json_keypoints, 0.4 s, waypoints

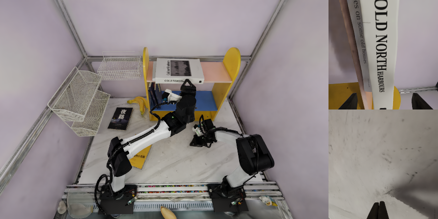R 272 -142 31, 8 57 -82, 12 -82 -56, 0. L 389 -64 446, 100 -5 8, -8 -2 100, 59. Camera -117 50 893, 63 -1 -78, -1 -100 0
{"right": {"points": [262.6, -209.6, 128.8, 271.1, -133.3, 36.1, 273.5, -149.7, 24.9]}, "left": {"points": [269.3, -57.6, 437.2, 385.8, -64.4, 485.8, 391.9, -62.6, 406.9]}}

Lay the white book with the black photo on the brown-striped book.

{"right": {"points": [223.0, -120.3, 139.4, 251.1, -45.9, 49.0, 250.3, -62.3, 37.5]}, "left": {"points": [268.7, -42.3, 439.4, 389.0, -47.4, 457.3, 388.2, -44.8, 416.2]}}
